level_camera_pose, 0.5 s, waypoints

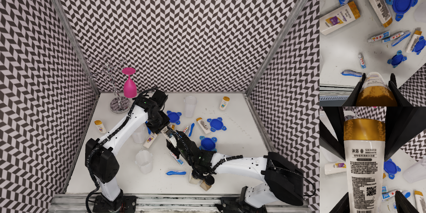R 57 735 395, -40 42 81, 75 -36 56, 62. L 8 690 416, 33 94 12, 75 -33 57, 41. Camera 887, -1 78 63, 100 2 0
R514684349460542581575464556062 L502672354533594512575467557041

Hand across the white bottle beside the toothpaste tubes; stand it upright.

R525675333468567567555455571062 L501671354534593513575465557037
